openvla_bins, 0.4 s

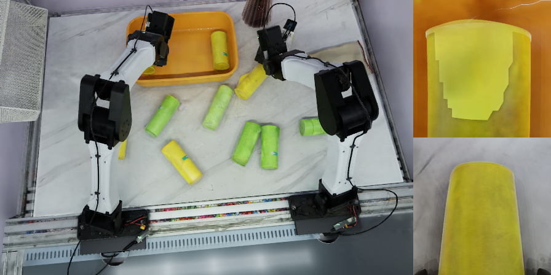R 239 -278 1016, 27 -38 88, 91 39 -11, 77. L -199 -272 1003, -35 -17 92, 93 4 37, 46. Camera 909, -1 -30 -95

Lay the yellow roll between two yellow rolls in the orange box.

128 126 122 128 128 128 98 128 128 127 127 129 127 170
